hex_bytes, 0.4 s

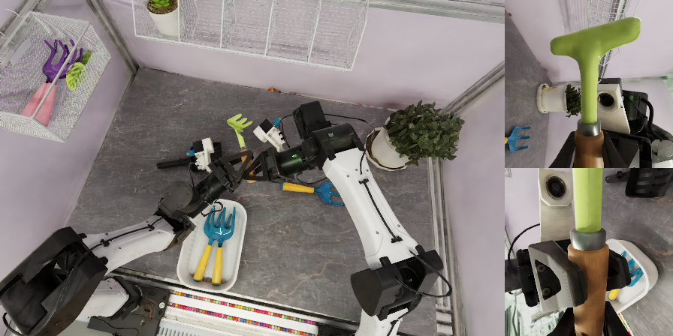R -3 562 192, -86 49 -15, 47 87 17, 24. L -12 558 238, 75 -9 65, -5 -100 -8, 22. Camera 781, 0 94 35, 100 0 0

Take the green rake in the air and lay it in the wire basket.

80C8297857FF80080083982280877B81182381BFFF
